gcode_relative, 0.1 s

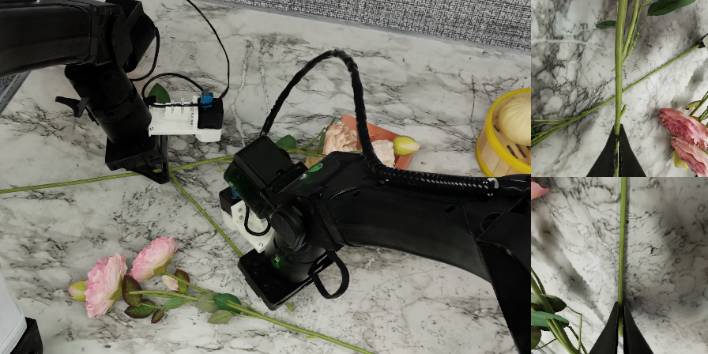R 222 75 14, 4 22 -97, 81 -58 -10, 4. L 321 255 61, 0 -29 -96, -92 -36 12, 2. Camera -116 -6 711, 58 15 -80, 26 -97 0

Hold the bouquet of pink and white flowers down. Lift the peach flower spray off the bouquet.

T1 G91 G1 X0.0 Y0.0 Z0.0 A0.0 B0.0 C0.0 S0.0
T2 G91 G1 X2.3 Y-1.9 Z3.1 A0.0 B0.2 C1.7 S0.0
